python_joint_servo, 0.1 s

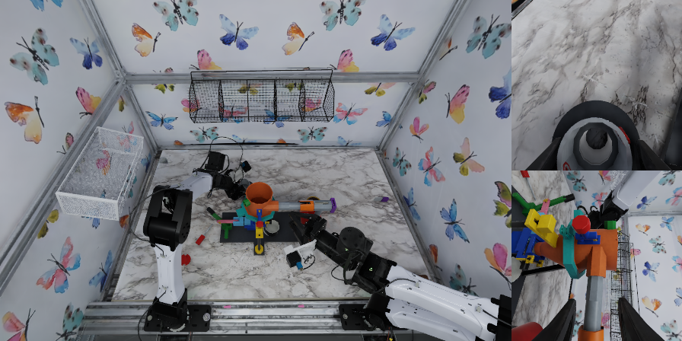R joints 52 50 24 19 5 -87, 218 -53 238, 69 72 -13, 12 6 99, 46. L joints -13 119 82 -21 33 39, 461 111 70, 32 -62 -72, -89 -46 0, 67. Camera -114 60 881, 63 0 -77, -1 -100 0
right.servo_j([0.905, 0.874, 0.417, 0.332, 0.091, -1.520])
right.gripper.move(0.046)
left.servo_j([-0.220, 2.077, 1.434, -0.358, 0.569, 0.689])
left.gripper.move(0.067)

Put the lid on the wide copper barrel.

left.servo_j([-0.220, 2.076, 1.448, -0.357, 0.570, 0.672])
